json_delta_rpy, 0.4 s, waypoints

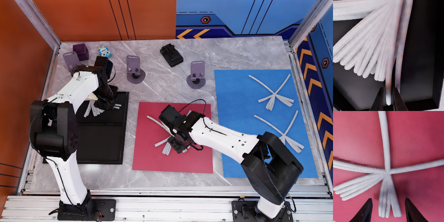R 245 -29 28, 8 8 -99, 67 -75 -1, 47. L 404 261 26, 1 -1 -100, 97 -25 1, 14. Camera 18 4 863, 40 3 -92, 1 -100 -2

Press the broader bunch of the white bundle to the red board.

{"right": {"position": {"x": 7.9, "y": 1.3, "z": 42.3}, "rotation": {"roll": 7.6, "pitch": -4.6, "yaw": 0.8}}, "left": {"position": {"x": -10.7, "y": -22.0, "z": 52.9}, "rotation": {"roll": -1.6, "pitch": -5.1, "yaw": -5.1}}}
